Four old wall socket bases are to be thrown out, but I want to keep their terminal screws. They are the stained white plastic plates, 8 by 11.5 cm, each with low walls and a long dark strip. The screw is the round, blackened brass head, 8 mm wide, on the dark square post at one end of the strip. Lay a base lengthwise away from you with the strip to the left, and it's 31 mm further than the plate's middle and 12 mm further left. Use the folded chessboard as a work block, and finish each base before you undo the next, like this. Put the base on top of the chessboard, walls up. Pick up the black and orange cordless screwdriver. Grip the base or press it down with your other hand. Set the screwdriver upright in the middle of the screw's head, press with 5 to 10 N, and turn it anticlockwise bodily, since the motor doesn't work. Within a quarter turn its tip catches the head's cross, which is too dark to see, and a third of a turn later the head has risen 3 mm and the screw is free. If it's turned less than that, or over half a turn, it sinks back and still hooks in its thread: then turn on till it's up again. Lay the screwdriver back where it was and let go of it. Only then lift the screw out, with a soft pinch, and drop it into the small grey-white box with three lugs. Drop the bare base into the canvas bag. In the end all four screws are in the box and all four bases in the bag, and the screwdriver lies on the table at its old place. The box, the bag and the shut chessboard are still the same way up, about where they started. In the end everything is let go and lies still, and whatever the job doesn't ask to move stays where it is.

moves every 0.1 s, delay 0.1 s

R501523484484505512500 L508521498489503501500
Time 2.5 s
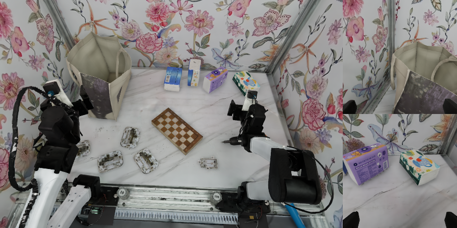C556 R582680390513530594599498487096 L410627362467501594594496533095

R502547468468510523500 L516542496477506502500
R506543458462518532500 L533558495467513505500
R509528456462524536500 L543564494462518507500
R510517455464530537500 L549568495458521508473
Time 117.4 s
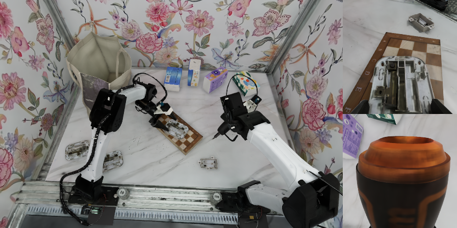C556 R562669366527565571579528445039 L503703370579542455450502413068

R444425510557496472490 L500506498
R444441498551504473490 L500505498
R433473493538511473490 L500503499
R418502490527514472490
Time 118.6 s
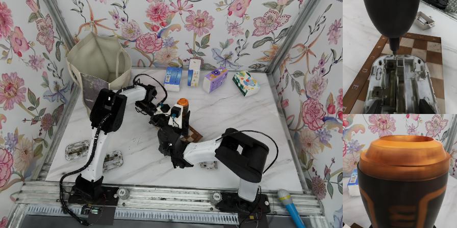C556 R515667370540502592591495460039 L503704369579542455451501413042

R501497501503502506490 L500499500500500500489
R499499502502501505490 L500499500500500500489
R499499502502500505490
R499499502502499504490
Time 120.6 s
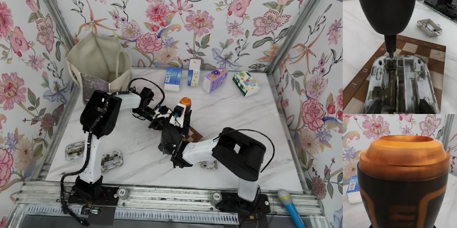C556 R516666370542501591591501458039 L503704367586537466463499407042

L498501502503499504490
L498501501503499504490
L499501501502500502490
hold
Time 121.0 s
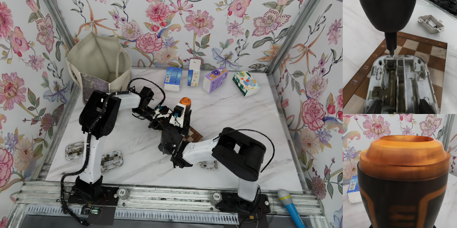C556 R515666370542501591591501458039 L502704368585541467464500407042

hold
hold
R497503502499500499490
R494505505
R495505505
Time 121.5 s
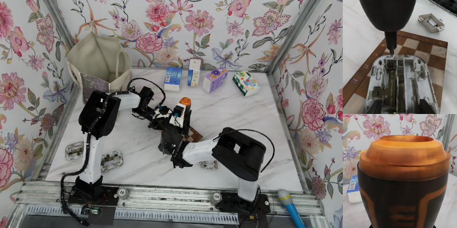C556 R515667370542501591591500458039 L502704368585541467464500407042

R495502504
R496496503
R497493502501501503490
R497493502501501503490
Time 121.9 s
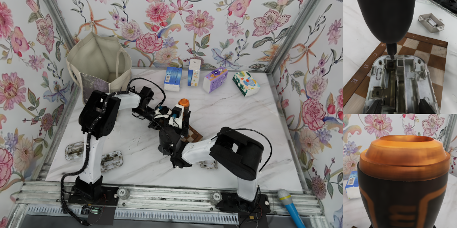C556 R515669371541502591591496459039 L502704368585542467464500407042

R498493502501501503490
R499493501501501503490
R500493501502501503490
R500493500502501504490
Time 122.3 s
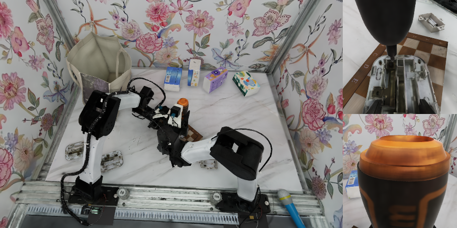C556 R514669371542502591591495458039 L502704368585542467464500407042

R500493500502501504490
R501496500
R502499499
R502500499
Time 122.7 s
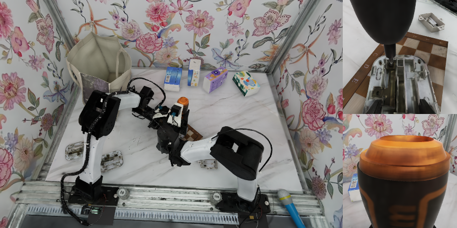C556 R514668371542502591591499458039 L502704368585542467464501407042

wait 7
R502500500
R502500500
R502500500
R502500500
hold
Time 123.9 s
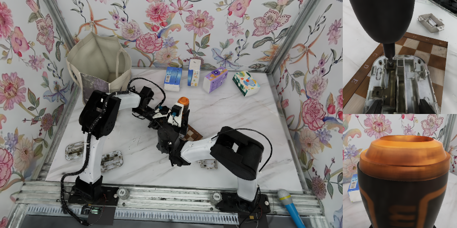C556 R514668371542502591591499458039 L502704368585542467464500407042

hold
hold
hold
hold
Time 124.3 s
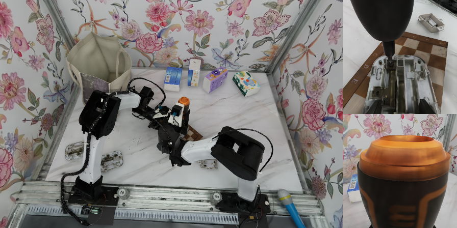C556 R514667371542502591591500458039 L502704368585542467464500407042

hold
hold
hold
hold
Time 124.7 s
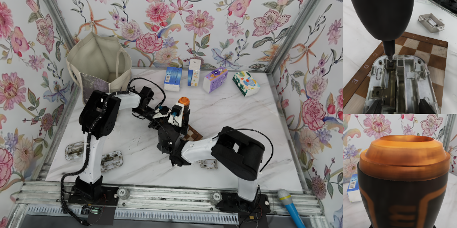C556 R514667371542502591591499458039 L502704368585541467464500407042

R499506500499500498490
R498511501499500497490
R498515501498500495490
R497519502498500494490
R497521501497500493490
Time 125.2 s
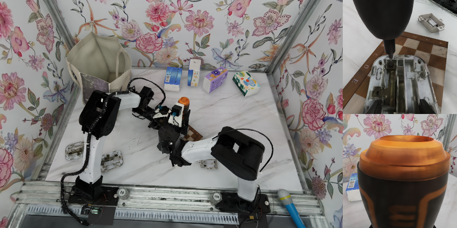C556 R515668371542502591591496458039 L502704368585541467464501407042

R499521501497500493490
R495517502498497496490
R490516503498494497490
R485517503498483498490
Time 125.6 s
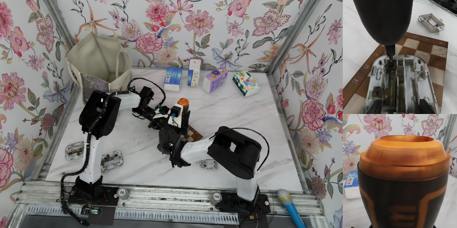C556 R515670371542501591590494458039 L502704368585541467464501407042

R481517503497472499490
R478520500496459499490
R476522497495451499490
R473525493493446499490
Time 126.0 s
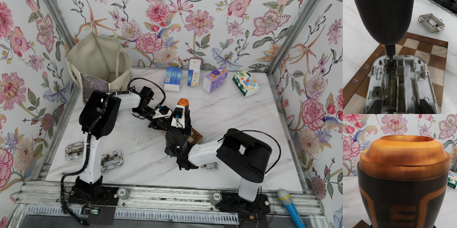C556 R513670371521502598598494479039 L502704368585541467464501407042

R471527489492444498490
R471528485491442498490
R470529480491441498490
R472528476491440499490
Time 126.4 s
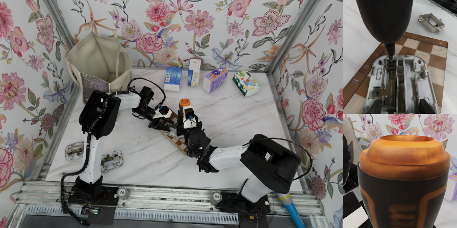C556 R512670371474502597596497526039 L502704368585541467464501407042

R473527472490439499490
R474526472490439499490
R476526472489440499490
R480524472489441499490
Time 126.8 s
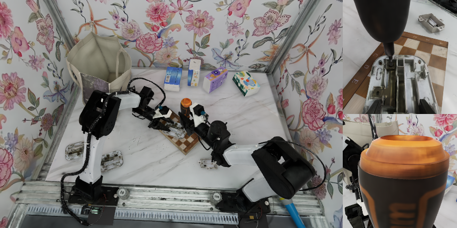C556 R511670369432502574574499568039 L502704368585541467464500407042

R484522472489441499490
R487520473489442499490
R491517473489442500490
R493514479491447500490
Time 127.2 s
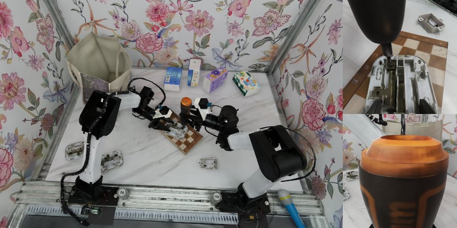C556 R510670368404503529529501596039 L502704368585541467464500407042

R496511486493451500490
R496510491494461500490
R496508495495469500490
R497508495497480500490
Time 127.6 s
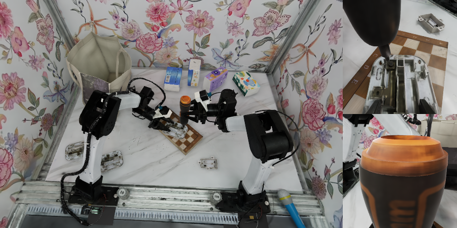C556 R509670368400502491491504600039 L502704368585541467464500407042

R497508496498488500490
R499497494503494501490
R499484493507496502490
R499488495505496502490
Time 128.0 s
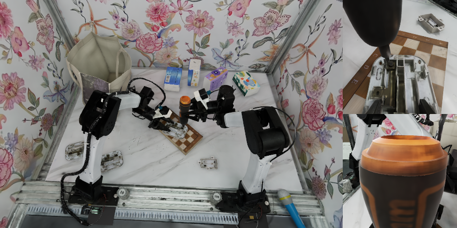C556 R509669367401502484484502599039 L502704368585541467464500407042

R498491496503496501490
R498496497502497501490
R498498499
R498498499
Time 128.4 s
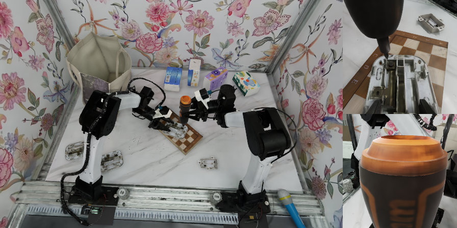C556 R509667366401501483483499599039 L502704368585541467464500407042

R498499499
R498500499
R497501499
R498502500
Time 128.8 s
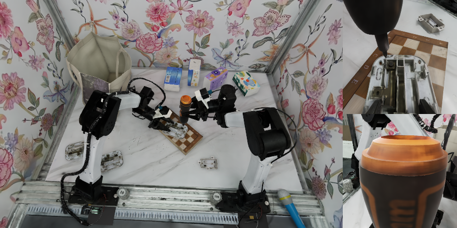C556 R509666365402501482482497598039 L502704368585541467464500407042

R498503501
R498504501
R498504502
R498502502
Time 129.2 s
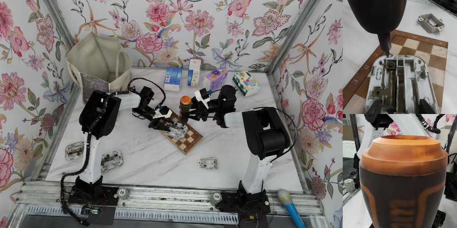C556 R509667365402501480480498598039 L502704368585541467464500407042

R499500502
R500499502
R500499502
hold
